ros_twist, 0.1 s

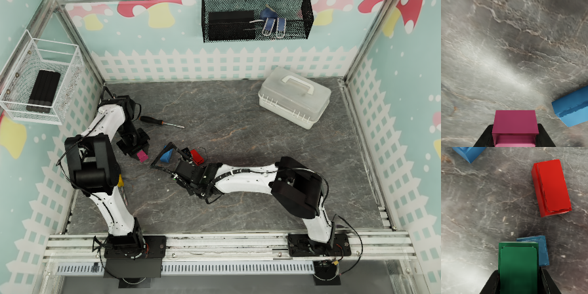R 230 106 55, 50 23 -83, 48 -87 5, 30. L 318 314 70, -12 -9 -99, 64 -76 -1, 31. Camera -165 4 948, 50 1 -86, -1 -100 -2

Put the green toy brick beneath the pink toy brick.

right_twist: {linear: {x: 0.003, y: 0.059, z: -0.051}, angular: {x: 0.01, y: 0.01, z: 0.24}}
right_gripper: {position: 0.000}
left_twist: {linear: {x: 0.000, y: 0.000, z: 0.000}, angular: {x: 0.00, y: 0.00, z: 0.00}}
left_gripper: {position: 0.000}
